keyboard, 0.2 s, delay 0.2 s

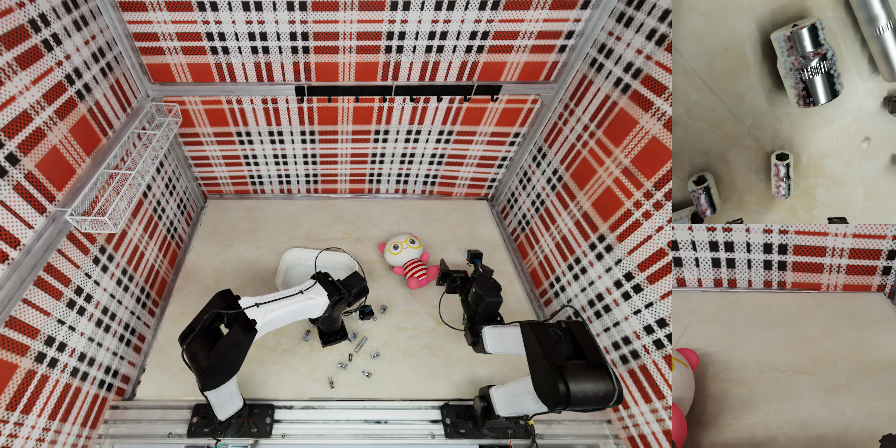R 358 770 492, 7 22 97, 100 -4 -6, 87. L -18 836 306, -1 100 -1, 31 0 -95, 34. Camera 886, 0 77 64, 100 0 0

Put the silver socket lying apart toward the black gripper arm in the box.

L> f4 w1 x1
